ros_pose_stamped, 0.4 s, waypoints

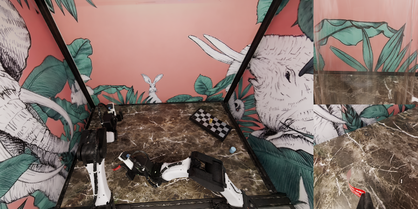R 205 258 74, 32 86 -40, 90 -41 -15, 1. L 577 346 134, 99 5 -10, 5 -100 0, 73. Camera -83 79 850, 70 -4 -72, -5 -100 0
right_pose: {position: {x: 0.2048, y: 0.2577, z: 0.0742}, orientation: {x: -0.724, y: -0.418, z: -0.424, w: 0.347}}
right_gripper: {position: 0.0011}
left_pose: {position: {x: 0.5767, y: 0.3457, z: 0.1338}, orientation: {x: -0.741, y: -0.018, z: -0.671, w: 0.019}}
left_gripper: {position: 0.0730}

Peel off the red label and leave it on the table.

right_pose: {position: {x: 0.2147, y: 0.3013, z: 0.0370}, orientation: {x: -0.729, y: -0.401, z: -0.431, w: 0.349}}
right_gripper: {position: 0.0000}
left_pose: {position: {x: 0.5793, y: 0.3496, z: 0.1167}, orientation: {x: -0.733, y: -0.027, z: -0.679, w: 0.026}}
left_gripper: {position: 0.0321}
